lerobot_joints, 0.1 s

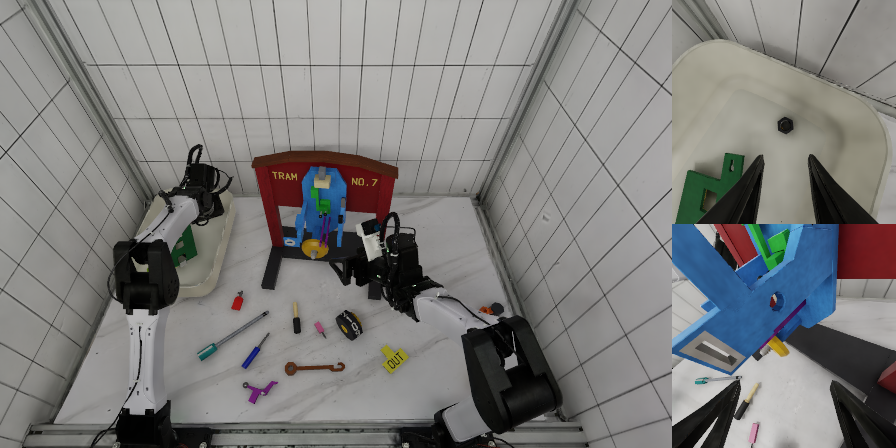R joints 19 87 45 17 -27 11, 382 -94 157, 61 69 -39, 59 -73 -35, 92. L joints -2 141 125 -40 -19 -22, 610 338 76, 54 30 -78, 45 -89 -3, 45. Camera -120 -62 880, 64 0 -76, 0 -100 0
{"right_j1.pos": 18.9, "right_j2.pos": 87.0, "right_j3.pos": 44.6, "right_j4.pos": 16.8, "right_j5.pos": -27.0, "right_j6.pos": 10.5, "right_grip.pos": 99, "left_j1.pos": -2.4, "left_j2.pos": 141.0, "left_j3.pos": 125.5, "left_j4.pos": -40.0, "left_j5.pos": -19.0, "left_j6.pos": -22.4, "left_grip.pos": 49}

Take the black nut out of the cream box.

{"right_j1.pos": 18.9, "right_j2.pos": 87.0, "right_j3.pos": 44.6, "right_j4.pos": 16.8, "right_j5.pos": -27.0, "right_j6.pos": 10.5, "right_grip.pos": 100, "left_j1.pos": -1.7, "left_j2.pos": 142.3, "left_j3.pos": 125.4, "left_j4.pos": -38.1, "left_j5.pos": -18.1, "left_j6.pos": -22.3, "left_grip.pos": 50}
